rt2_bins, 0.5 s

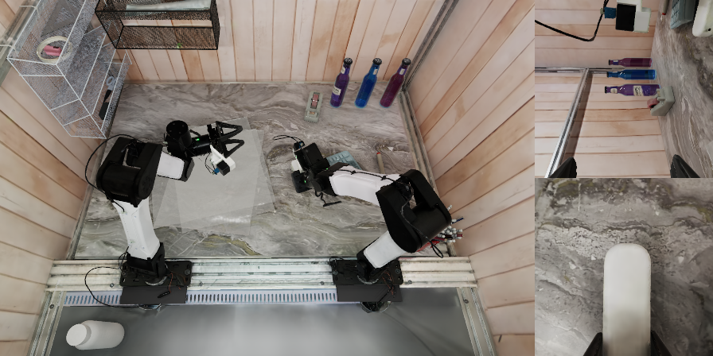R 301 -132 31, 47 18 -86, 34 -94 -1, 29. L 387 69 148, 29 -96 -1, -2 1 -100, 68. Camera -165 -12 924, 46 -1 -89, -1 -100 0

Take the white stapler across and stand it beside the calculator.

0 128 128 127 127 128 128 121 128 128 128 128 128 128 68
